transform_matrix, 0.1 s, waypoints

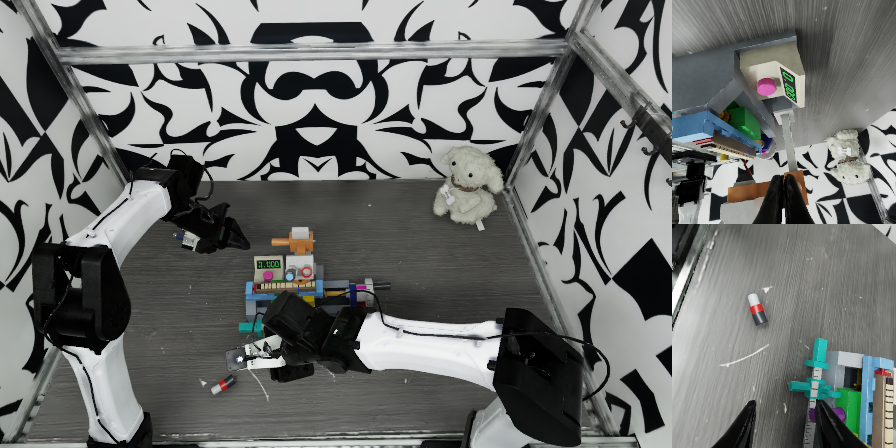R 166 74 131, 23 58 -78, 90 18 40, 42. L 401 150 158, 5 -63 -78, 98 -11 16, 0. Camera -130 -47 861, 64 -1 -77, -1 -100 0
right matrix: -0.373 0.899 0.228 0.166 0.796 0.184 0.576 0.074 0.476 0.397 -0.785 0.131; gripper: 0.042
left matrix: 0.183 0.982 0.054 0.401 0.772 -0.110 -0.626 0.150 -0.608 0.156 -0.778 0.158; gripper: 0.000

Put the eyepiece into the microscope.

right matrix: -0.466 0.876 -0.127 0.157 0.758 0.469 0.453 0.124 0.457 0.115 -0.882 0.081; gripper: 0.043
left matrix: 0.016 1.000 -0.006 0.393 0.772 -0.016 -0.635 0.124 -0.635 0.006 -0.773 0.110
